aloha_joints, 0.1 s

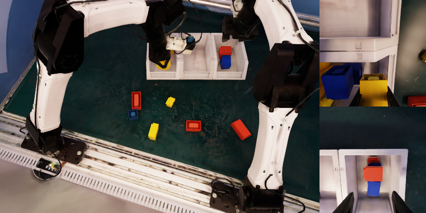R joints 16 137 132 -67 -1 0, 510 -164 121, 26 9 -96, 27 -96 -2, 53. L joints -31 126 105 -61 7 42, 377 48 80, 5 -17 -98, -96 -28 0, 31. Camera -87 -78 699, 42 13 -90, 28 -96 -1
[-0.537, 2.193, 1.833, -1.062, 0.131, 0.731, 0.32, 0.271, 2.383, 2.299, -1.175, -0.019, -0.008, 0.54]

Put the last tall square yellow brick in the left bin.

[-0.532, 2.205, 1.781, -0.985, 0.126, 0.738, 0.00, 0.271, 2.383, 2.299, -1.175, -0.019, -0.008, 0.53]
